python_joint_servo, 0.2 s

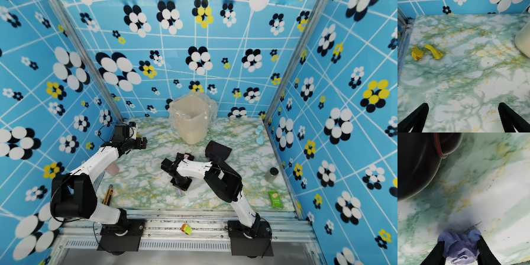R joints 59 122 86 -54 0 84, 203 33 13, -1 0 -100, -43 -90 0, 37. L joints 0 86 60 -20 0 0, 415 301 161, 69 0 -73, 0 -100 0, 93. Camera -116 -71 874, 65 2 -76, 2 -100 -1
right.servo_j([1.035, 2.127, 1.502, -0.944, -0.007, 1.469])
right.gripper.move(0.037)
left.servo_j([-0.003, 1.506, 1.045, -0.348, -0.001, -0.006])
left.gripper.move(0.093)

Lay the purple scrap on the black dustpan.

right.servo_j([1.035, 2.094, 1.537, -1.033, -0.005, 1.469])
right.gripper.move(0.034)
